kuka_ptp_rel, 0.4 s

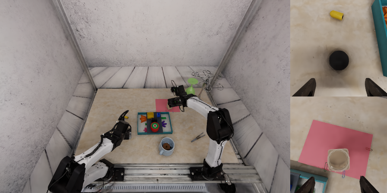R joints 19 111 86 -30 2 3, 479 -152 119, 56 14 -82, 25 -97 0, 69. L joints -27 61 25 -19 -16 -21, 255 227 63, 61 0 -79, -1 -100 0, 72. Camera -144 76 886, 67 0 -74, 0 -100 0

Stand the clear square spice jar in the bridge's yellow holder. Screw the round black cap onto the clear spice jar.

R: PTP_REL {A1 -0.96, A2 3.95, A3 0.93, A4 3.45, A5 -1.85, A6 -2.50}
R: GRIP(68.7)
L: PTP_REL {A1 2.22, A2 8.13, A3 -1.67, A4 10.18, A5 0.85, A6 1.48}
L: GRIP(72.0)
